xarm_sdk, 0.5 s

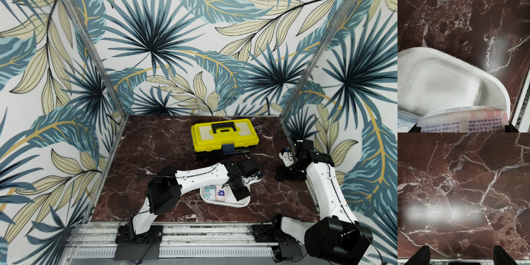R 204 -351 153, 16 1 -99, 0 -100 -1, 60. L 164 -151 107, 1 -36 -93, -95 -29 10, 66. Camera -109 59 880, 63 -2 -78, -1 -100 2
right.set_servo_cartesian([204.0, -351.5, 153.3, -179.6, -9.1, -0.2])
right.set_gripper_position(564)
left.set_servo_cartesian([164.1, -150.9, 107.2, 174.1, -20.2, -71.2])
left.set_gripper_position(622)

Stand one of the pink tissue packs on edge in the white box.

right.set_servo_cartesian([204.1, -351.5, 153.4, -179.6, -9.1, -0.2])
right.set_gripper_position(566)
left.set_servo_cartesian([177.5, -174.8, 120.9, 179.6, -34.5, -98.0])
left.set_gripper_position(499)
